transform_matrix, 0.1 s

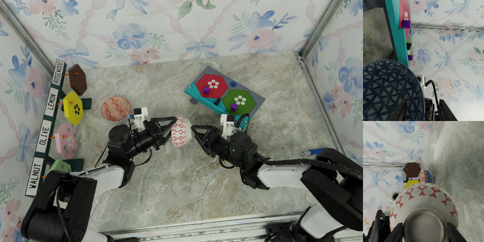R 334 -13 133, 69 69 -22, -10 -21 -97, 49. L 355 62 173, 50 -86 -7, 10 -3 99, 38. Camera 3 52 853, 47 -2 -88, -9 -100 -2
right matrix: 0.719 -0.103 0.687 0.334 -0.691 -0.210 0.692 -0.013 0.073 -0.972 -0.222 0.133; gripper: 0.049
left matrix: 0.862 0.097 0.497 0.355 0.502 -0.029 -0.865 0.062 -0.069 0.995 -0.073 0.173; gripper: 0.038

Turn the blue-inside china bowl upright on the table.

right matrix: 0.719 -0.103 0.687 0.334 -0.691 -0.211 0.692 -0.013 0.074 -0.972 -0.223 0.132; gripper: 0.007
left matrix: 0.862 0.096 0.498 0.355 0.502 -0.029 -0.864 0.062 -0.069 0.995 -0.073 0.173; gripper: 0.033
